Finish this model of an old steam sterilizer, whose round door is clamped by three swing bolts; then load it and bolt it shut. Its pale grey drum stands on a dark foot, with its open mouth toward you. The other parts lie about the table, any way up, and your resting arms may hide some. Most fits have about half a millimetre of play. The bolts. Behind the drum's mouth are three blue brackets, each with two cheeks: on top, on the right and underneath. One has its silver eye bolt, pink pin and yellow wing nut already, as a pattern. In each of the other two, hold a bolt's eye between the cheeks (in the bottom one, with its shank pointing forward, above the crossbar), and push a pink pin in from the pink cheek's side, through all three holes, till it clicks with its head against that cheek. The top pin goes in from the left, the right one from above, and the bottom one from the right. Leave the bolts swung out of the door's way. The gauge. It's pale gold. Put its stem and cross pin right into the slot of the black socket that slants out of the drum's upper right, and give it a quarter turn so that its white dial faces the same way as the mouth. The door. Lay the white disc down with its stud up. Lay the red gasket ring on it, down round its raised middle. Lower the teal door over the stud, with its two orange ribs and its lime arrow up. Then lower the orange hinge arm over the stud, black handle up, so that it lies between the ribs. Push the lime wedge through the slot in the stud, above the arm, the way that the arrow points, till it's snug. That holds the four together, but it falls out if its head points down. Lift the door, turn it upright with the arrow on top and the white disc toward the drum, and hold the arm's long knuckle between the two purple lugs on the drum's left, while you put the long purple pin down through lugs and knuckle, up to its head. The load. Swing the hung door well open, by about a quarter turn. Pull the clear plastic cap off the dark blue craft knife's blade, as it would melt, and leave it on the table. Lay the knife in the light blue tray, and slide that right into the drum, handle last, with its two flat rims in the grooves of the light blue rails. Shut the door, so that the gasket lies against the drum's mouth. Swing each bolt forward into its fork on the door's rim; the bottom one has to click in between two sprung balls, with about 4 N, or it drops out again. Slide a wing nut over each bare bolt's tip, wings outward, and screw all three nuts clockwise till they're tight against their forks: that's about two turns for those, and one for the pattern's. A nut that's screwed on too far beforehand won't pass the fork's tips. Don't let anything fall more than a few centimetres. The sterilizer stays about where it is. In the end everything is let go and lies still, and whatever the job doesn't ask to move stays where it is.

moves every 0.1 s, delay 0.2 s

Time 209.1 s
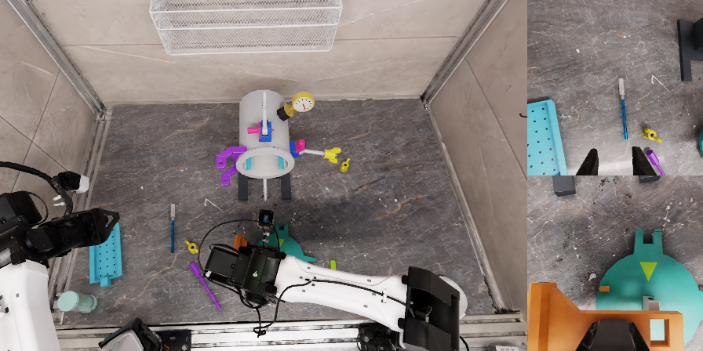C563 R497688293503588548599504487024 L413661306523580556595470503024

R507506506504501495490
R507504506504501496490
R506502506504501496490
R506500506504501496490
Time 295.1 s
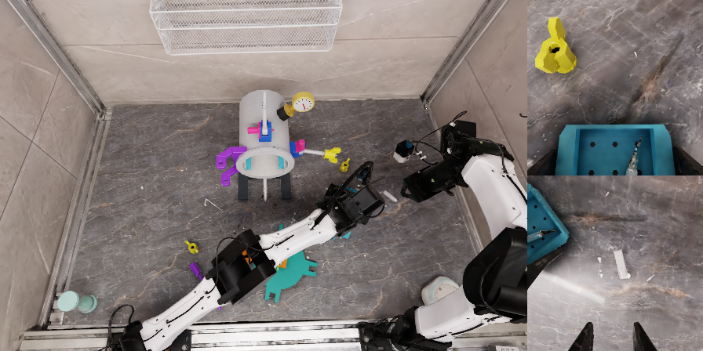C563 R595686332488598514589504546035 L563708339532573560588501453087

L500498500
L500498499
L500493496
L500489493500500499500
L498482487500502498500
L494475483499503498500
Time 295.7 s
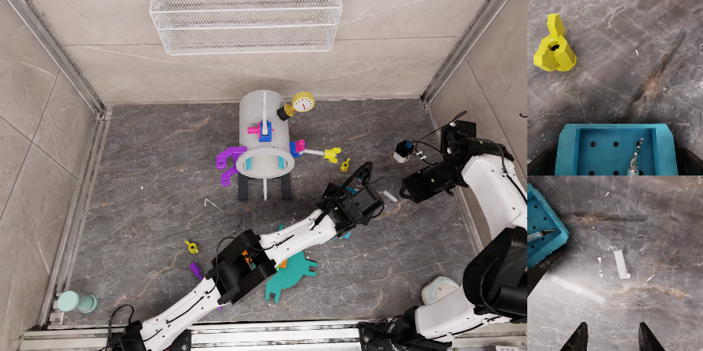C563 R595686332488598514589504546040 L563708339532573561588501453091

L492473485498504498500
L496472490498505496500
L500472496498506494500
L502472501499507492500
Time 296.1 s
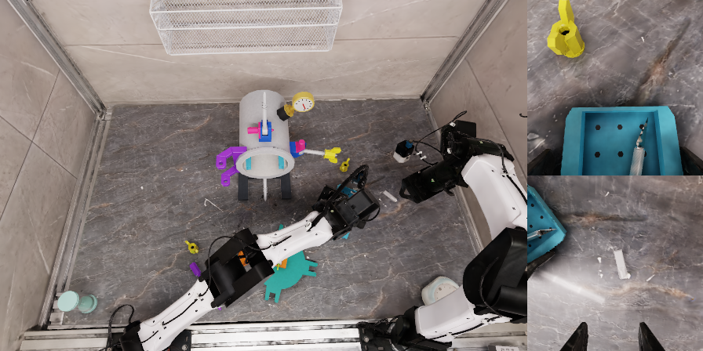C563 R595686332488598514589504546040 L559708336531574559588501452091

L503471504499507491500
L502470507500507491500
L501469507500507491500
L501470506500507491500
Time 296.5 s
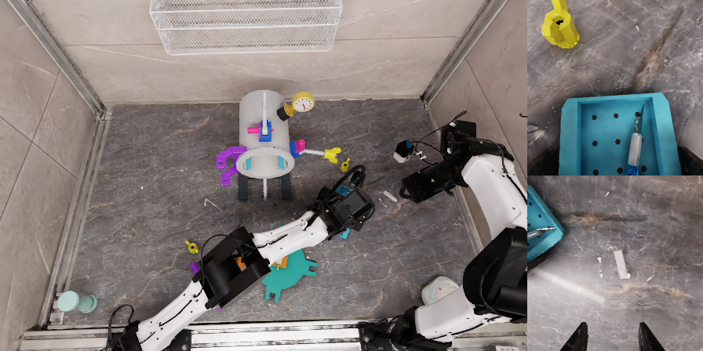C563 R595686332488598514589504546040 L557708335535576555585499448091

L500471505500506492500
L498472504500505493500
L496473502499504495500
L494474499498502496500
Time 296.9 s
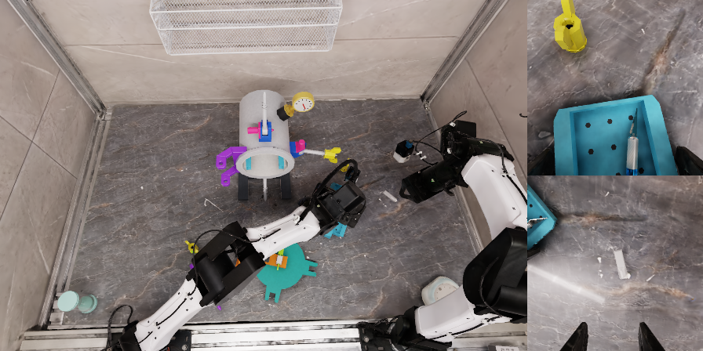C563 R595686332488598514589504546040 L555708337540575552583495444091

L495473493498500498500
L496473487497499499500
L496471482497497500500
L494471480496495501500
